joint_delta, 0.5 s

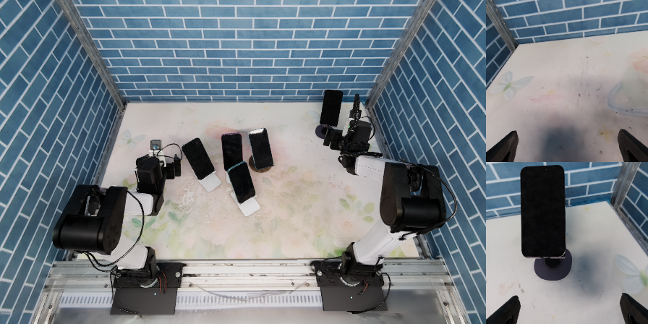R joints -4 97 48 20 6 3, 468 -360 114, 85 -17 -50, -20 -98 0, 93. L joints -4 88 20 47 -11 4, 384 311 89, 92 13 -36, 8 -99 -14, 93. Camera -132 21 854, 54 -1 -84, -1 -100 0

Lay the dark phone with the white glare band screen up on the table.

R526614753297527524500
